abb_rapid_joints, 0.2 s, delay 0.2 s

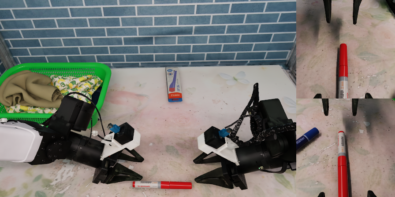R joints 5 78 30 -20 -57 -66, 218 -141 80, 11 86 -51, 99 -12 2, 43. L joints -32 97 46 -1 53 45, 231 2 87, -12 -87 -48, -99 12 2, 44. Camera -65 -24 571, 74 -2 -67, -6 -100 -4
T_ROB_R: MoveAbsJ [5.1,78.0,29.6,-20.0,-57.4,-66.2], vmax, fine, tool0;
T_ROB_R: g_MoveTo 42.9;
T_ROB_L: MoveAbsJ [-31.5,96.9,45.6,-1.5,52.9,45.5], vmax, fine, tool0;
T_ROB_L: g_MoveTo 44.2;

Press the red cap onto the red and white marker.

T_ROB_R: MoveAbsJ [5.0,78.1,29.7,-20.2,-59.1,-66.3], vmax, fine, tool0;
T_ROB_R: g_MoveTo 43.6;
T_ROB_L: MoveAbsJ [-31.7,96.9,45.3,-0.8,52.6,45.4], vmax, fine, tool0;
T_ROB_L: g_MoveTo 44.1;
